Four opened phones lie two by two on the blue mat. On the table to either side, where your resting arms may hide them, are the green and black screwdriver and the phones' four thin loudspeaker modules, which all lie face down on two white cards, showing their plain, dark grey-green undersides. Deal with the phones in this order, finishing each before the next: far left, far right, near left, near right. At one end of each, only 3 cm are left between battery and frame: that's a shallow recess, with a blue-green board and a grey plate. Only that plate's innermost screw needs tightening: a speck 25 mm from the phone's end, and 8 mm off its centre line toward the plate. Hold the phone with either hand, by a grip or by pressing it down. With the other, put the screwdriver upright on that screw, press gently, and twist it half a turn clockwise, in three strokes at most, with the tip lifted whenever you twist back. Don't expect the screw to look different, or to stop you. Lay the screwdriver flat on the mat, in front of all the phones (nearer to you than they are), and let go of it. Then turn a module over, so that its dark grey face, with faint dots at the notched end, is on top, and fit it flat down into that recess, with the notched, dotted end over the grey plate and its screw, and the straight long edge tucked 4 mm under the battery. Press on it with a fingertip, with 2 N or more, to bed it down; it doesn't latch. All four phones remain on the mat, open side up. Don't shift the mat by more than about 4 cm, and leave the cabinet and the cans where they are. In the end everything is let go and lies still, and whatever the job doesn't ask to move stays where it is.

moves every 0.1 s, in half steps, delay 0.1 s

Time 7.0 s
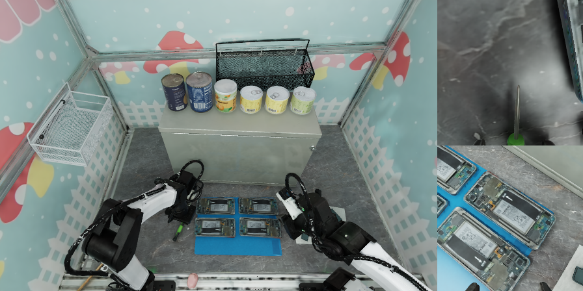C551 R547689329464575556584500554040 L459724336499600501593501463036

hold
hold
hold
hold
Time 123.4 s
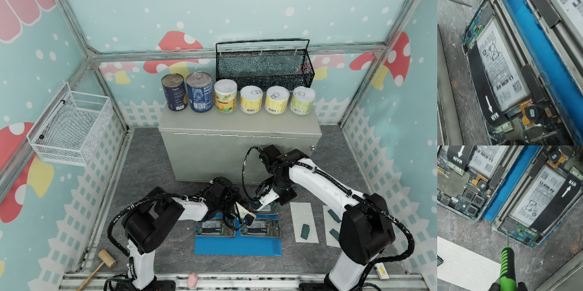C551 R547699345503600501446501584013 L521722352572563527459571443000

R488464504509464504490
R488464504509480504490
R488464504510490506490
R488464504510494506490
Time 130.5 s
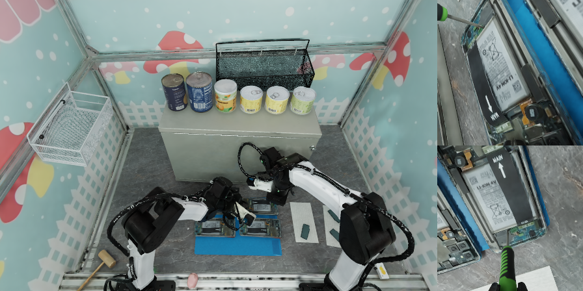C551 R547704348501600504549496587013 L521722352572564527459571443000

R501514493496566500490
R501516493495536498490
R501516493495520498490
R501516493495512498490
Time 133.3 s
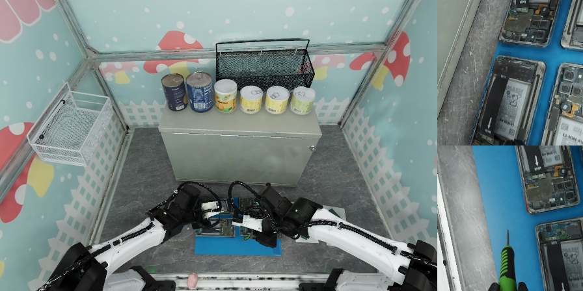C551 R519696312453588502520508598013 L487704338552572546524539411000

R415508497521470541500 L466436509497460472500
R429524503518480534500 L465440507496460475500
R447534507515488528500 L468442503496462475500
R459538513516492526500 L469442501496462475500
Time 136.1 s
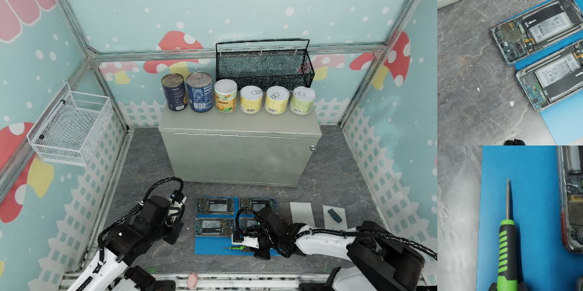C551 R515724310437578500503503600013 L461690323529581551587501450000

R495494507 L513480520511502494500
R497494506 L509486513507502496500
R497496506 L506492508505502497500
R496494505 L502496504
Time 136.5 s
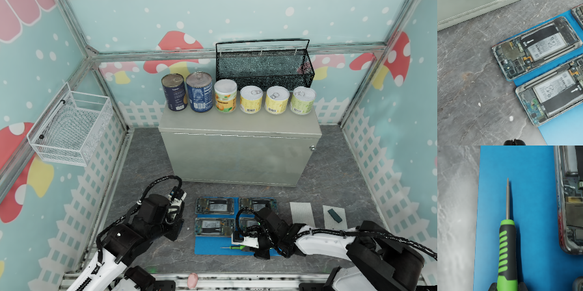C551 R515724311437577501503501600013 L462686326531577556587501450000

R497494504
R496496502 L499504498
R496496502 L501504497
R496496502 L501504497
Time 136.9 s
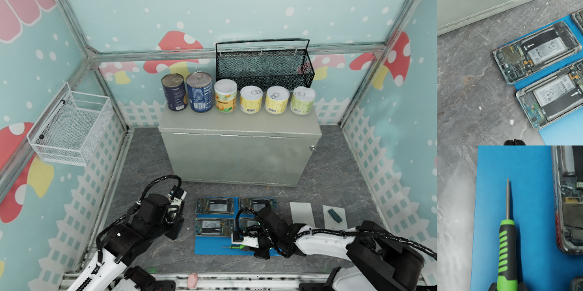C551 R515724311437577502503500600013 L462686326532576557587501450000

R498496501 L501504497
L501504497
R497496499 L501504497
L501504497
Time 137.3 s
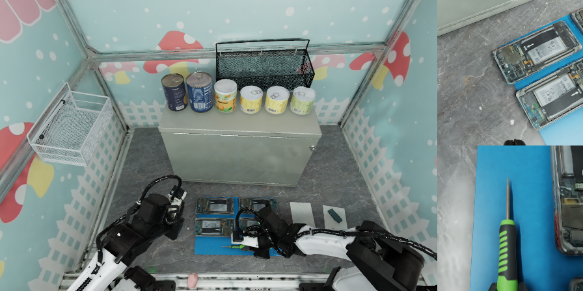C551 R514724311436577502503500600013 L462686326532576557586501450000

L501504497
L499504498
L499504498
L499504498
L499504498
L499504498
R498498501500500500515 L499504498
R498498501500500500515 L499504498
R498498501500500500509 L499504498
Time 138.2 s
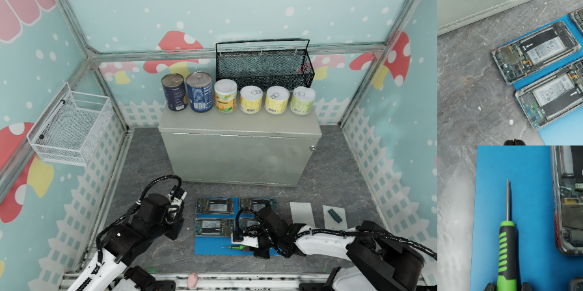C551 R514724311436577502503500600023 L462686326532576557586501450000

L499504498
L499504498
hold
R514460501
R529422503
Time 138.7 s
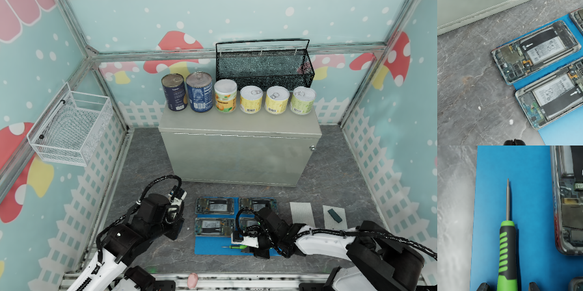C551 R515723311436577502503500600027 L462686326532576557586501450000

R556412504497508495500
R580430498488514486500
R603480484477518474519
R612510477470520468519
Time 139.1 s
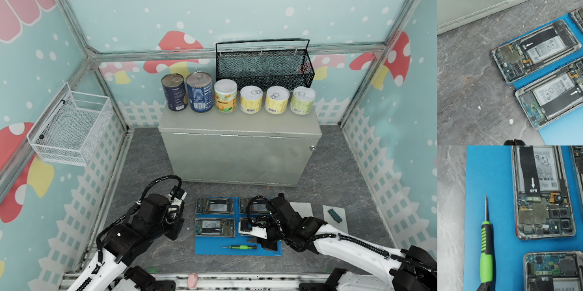C551 R521707316435575511511495599031 L462686326532576556586501450000

R605516476472518469510
R601512481476518472500
R599508486480518475500
R601508490480520475500
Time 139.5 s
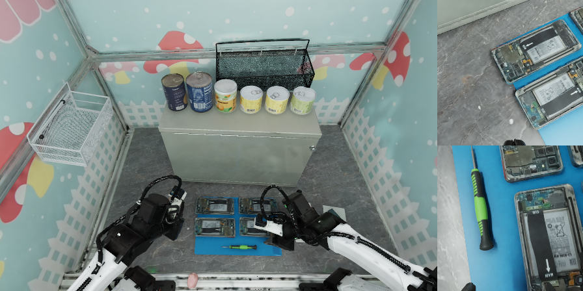C551 R536706316445583511523503597045 L462686326532576556586501450000

R601510490482520474500
R600508488482520474500
R599506486482518474500
R600506488480518475500
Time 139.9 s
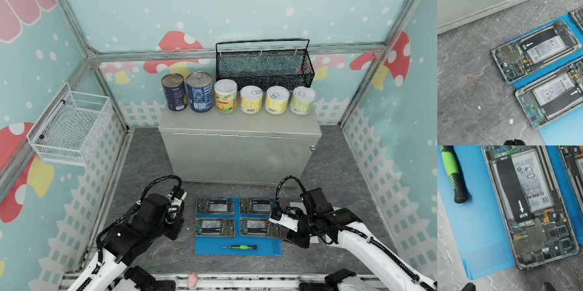C551 R551706318455588513538505592045 L462686326532576556586501450000

R599506486480518475500
R597508483478516475500
R596508481476516476500
R596508481476516476500
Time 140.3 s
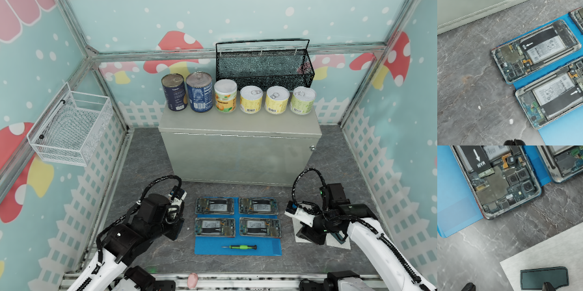C551 R566705321465593515551505586045 L462686326532576556586501450000

R593506483477516478500
R592506481477516478500
R593504483475516479500
R590504482475516479500
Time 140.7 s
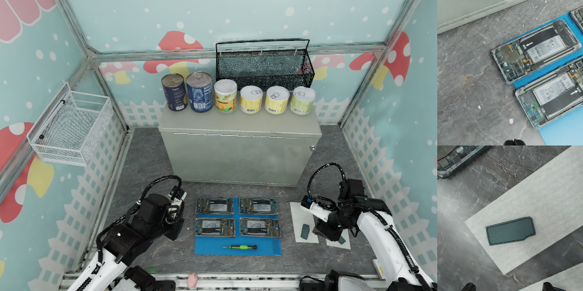C551 R581704323477596515563503578045 L462686326532576556586501450000

R587508481474518480500
R579512479475518482500
R567516478475516484500
R551514477477512487500
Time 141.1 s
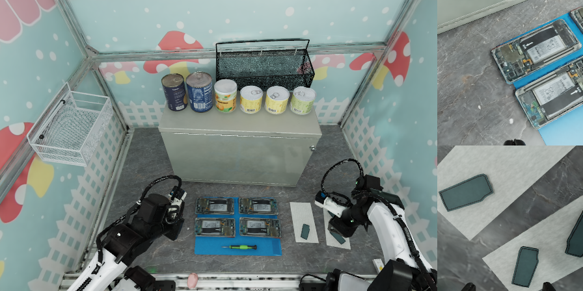C551 R595704324488599512572501569045 L462686326532576556586501450000

R539520479480510488500
R531524481483510489500
R526528484484512491500
R522530482484512491500
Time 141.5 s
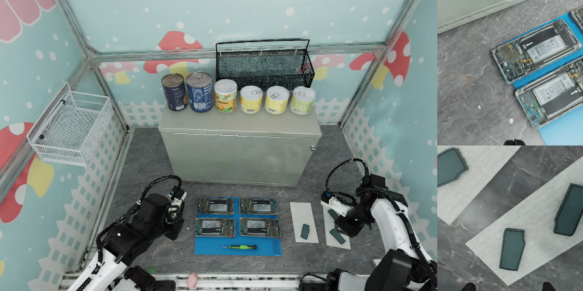C551 R601705324494600508576500565045 L462686326532576556586501450000

R519532481483512493500
R516532478483512493500
R514534475482512496500
R513534473482512496500
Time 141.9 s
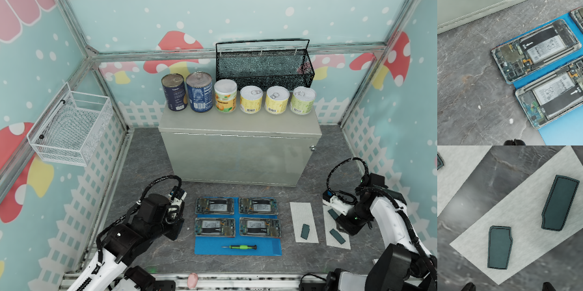C551 R604707325499600507578497562045 L462686326532576556586501450000

R507532471481510499500
R503528471482508500500
R499524469484506499500
R499522469485506501500
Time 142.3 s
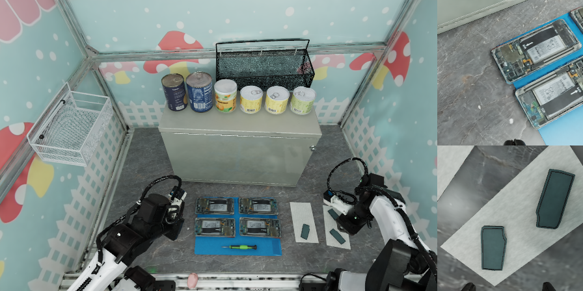C551 R606709326500600506580496560045 L462686326532576556586501450000

R497520468485504501500
R498520470485504501500
R498516474485502501500
R497512481489502501500
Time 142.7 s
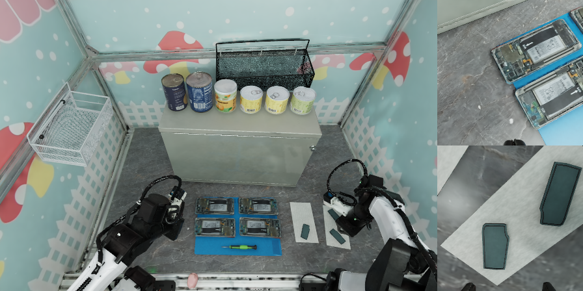C551 R606710324501600504581497559045 L462686326532576556586501450000

R497506486492502502500
R497502490
R496500493
R498500496
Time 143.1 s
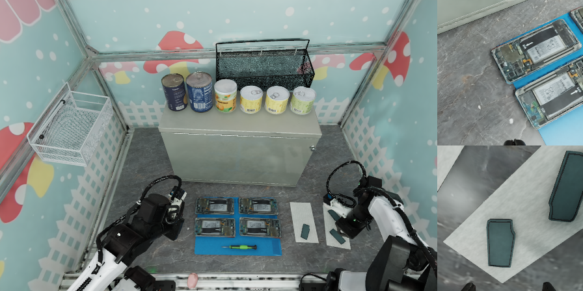C551 R606711322501600500582499558045 L462686326532576556586501450000

hold
hold
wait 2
R497520499502502499500
R495538498502506499500
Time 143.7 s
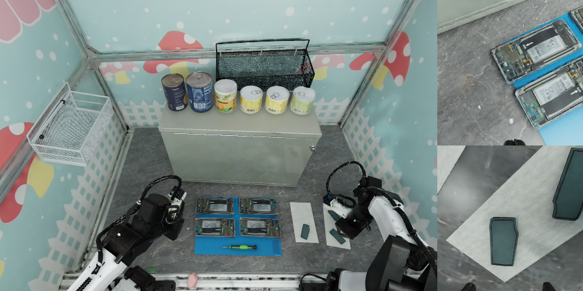C551 R606712322500600499582500558045 L462686326532576556586501450000

R495550498502506499500
R499540507505506497500
R504532516508504498500
R506526520510502497500
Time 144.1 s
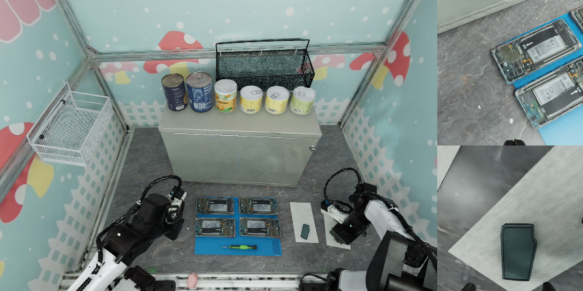C551 R604718319499600496584503555045 L462686326532576556586501450000

R503524519508500498500
R501522515508500498500
R501516515508500498500
R501514515508500498500
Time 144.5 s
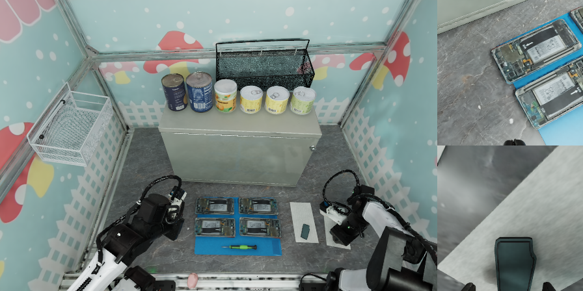C551 R605722319500600497584502554045 L462686326532576556586501450000

R501516515506500499500
R500516513
R500514513
R500508513506498499500
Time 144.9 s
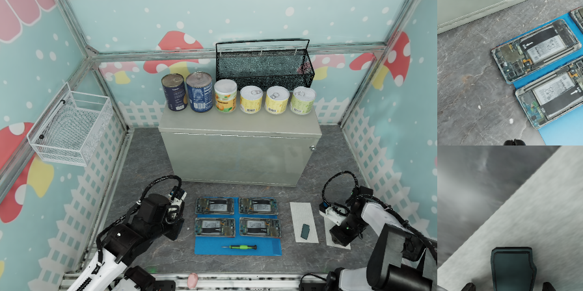C551 R605724319500600497584502554045 L462686326532576556586501450000

R500504513506498499500
R499502512
R498502510
R498502510
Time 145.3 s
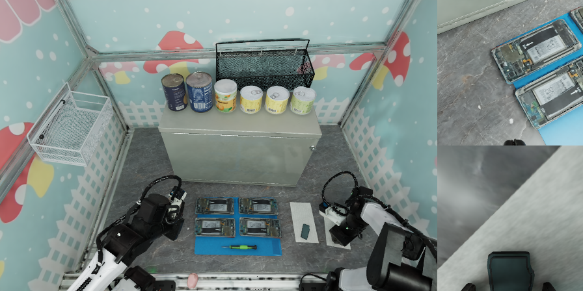C551 R605725320500600498584501554045 L462686326532576556586501450000

R499502507
R498502505
R497502504
R496502502
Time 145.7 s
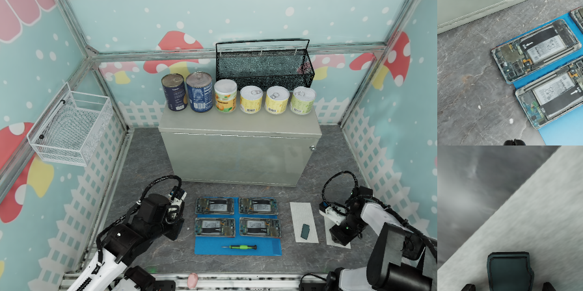C551 R605725320501600499584500554045 L462686326532576556586501450000

R496502500
R496502500
R496502500500500500495 L500500500500500500506
R496502500500500500495
R497502499500500500493
R499502498500500500493
R499502498500500500493
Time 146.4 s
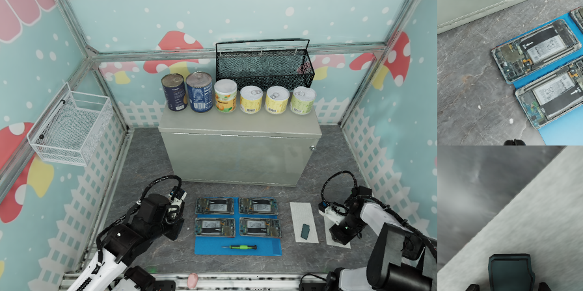C551 R605725321501600499584500554039 L462686326532576556586501450000

R499502498500500500493
R499502498500500500493
R501502497500500500493
R500502496498500501493
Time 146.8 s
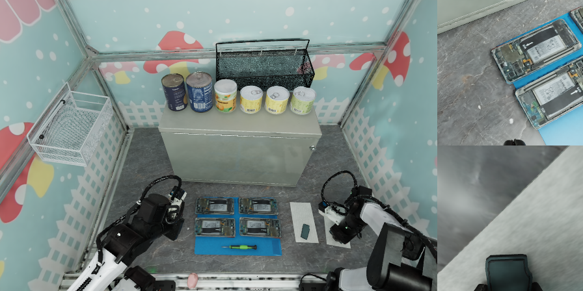C551 R605725321501600500584500554029 L462686326532576556586501450000

R500502496498500501493
R500502496498502501493
R500502496498502501495
R500502496498502501495
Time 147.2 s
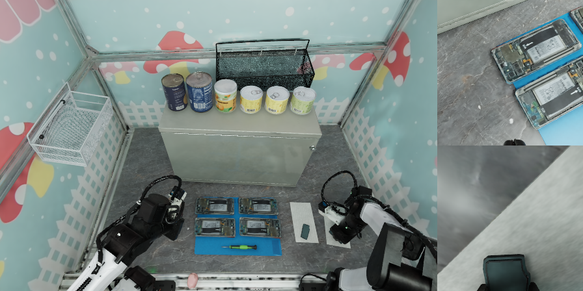C551 R605725321500600500584500554026 L462686326532576556586501450000

R496472497500500500506 L509498500495502491540
R492442497 L518496500492504484540
R491424500 L524494499489506479540
R472414508509494509500 L536488499487510471539
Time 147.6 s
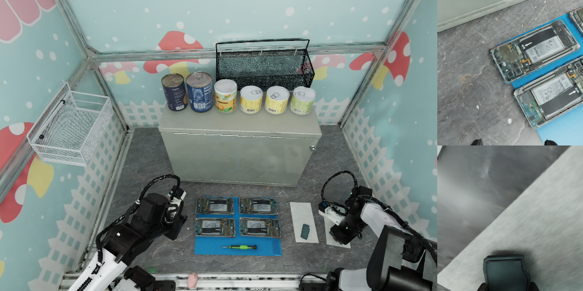C551 R604722320500600499584500554026 L462686326534576555586498450043

R453416509517488520500 L545484499486512465530
R427430503522482529500 L551476502486512460510
R412438504528478535500 L556470504486514456500
R403444508531474538500 L558466503486514453500
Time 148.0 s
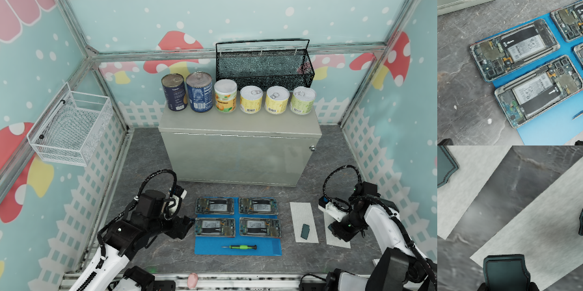C551 R598712321493599509581501558026 L466688325544577547584483449078

R397452507532474540500 L559462505486516453500
R424468502521482532500 L549462503494514463500
R422466503521482532500 L548462504494514463500
R418462507525480534500 L549460503493512461500
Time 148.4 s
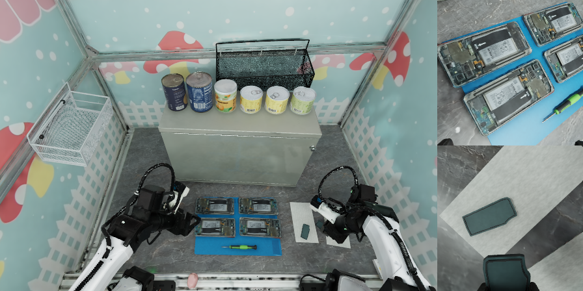C551 R586707322477595521574504567026 L471687325558573537578464449078

R433466506521482527500 L540462504496510466500
R429460511527484529500 L542464503493512465500
R422458514530484532500 L544466502491512462500
R435464514526486527500 L538472503492510468500
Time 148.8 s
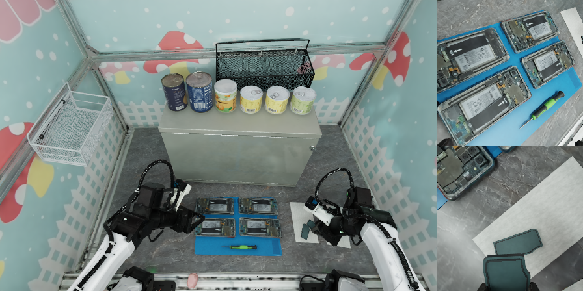C551 R576704322463589526567506574026 L476685326567566532572452449077

R432458518528486531500 L538472500490512464500
R425454521531484533500 L542474498489514463500
R436460516526486527500 L535480497490512469500
R431452519530486532500 L537478496488512465500
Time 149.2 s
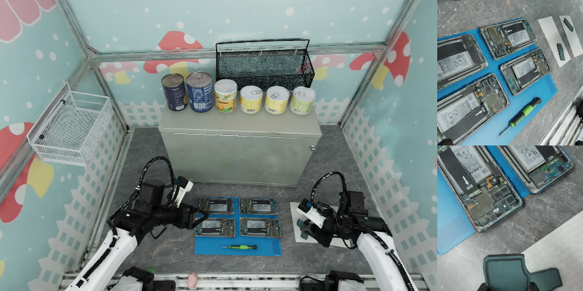C551 R566701322450581531559506580026 L480683327576559527563440451077

R424446524532486535500 L539472497488514461500
R436454520527488529500 L532476497490512469500
R433446522531486533500 L535474497491512466500
R425440526535486536500 L538470496489514463500
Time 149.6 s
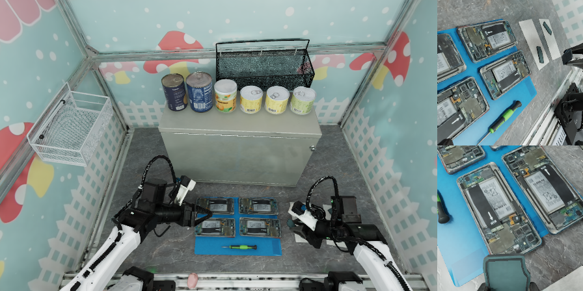C551 R556698322439571535552504585026 L483682327584550522554430453077

R436448520529486530500 L531476495492512468500
R431438523533486532500 L536474495488514465500
R425430529539486536500 L539470493489516463500
R437440522532488531500 L534472491492516468500
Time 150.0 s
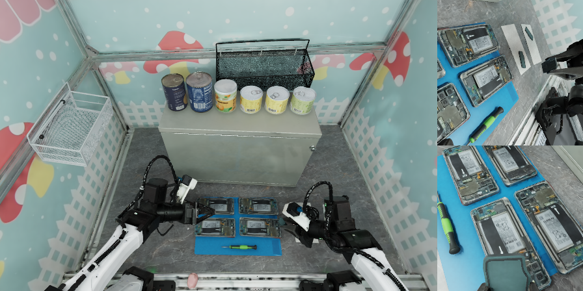C551 R547695323428559537546501589026 L487681328590540518544421457077

R433432524537486535500 L536470490491516466500
R425420529541486539500 L537466492491516462500
R437428522537486532500 L531472490492514468500
R431422523538486534500 L531470490491516466500
